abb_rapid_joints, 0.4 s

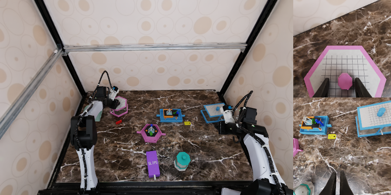R joints -17 73 65 -48 -23 -14, 329 -337 198, 59 23 -77, 13 -97 -19, 8. L joints 3 129 102 -23 20 23, 585 278 88, 63 -31 -71, -45 -89 -1, 40. Camera -109 38 907, 67 2 -74, 2 -100 -1
T_ROB_R: MoveAbsJ [-16.8,73.4,64.9,-47.9,-23.0,-13.7], vmax, fine, tool0;
T_ROB_R: g_MoveTo 7.8;
T_ROB_L: MoveAbsJ [3.4,129.1,102.4,-23.0,20.1,22.6], vmax, fine, tool0;
T_ROB_L: g_MoveTo 39.7;

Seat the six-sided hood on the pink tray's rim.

T_ROB_R: g_MoveTo 7.7;
T_ROB_L: MoveAbsJ [2.9,129.6,103.2,-22.7,20.2,22.5], vmax, fine, tool0;
T_ROB_L: g_MoveTo 38.5;
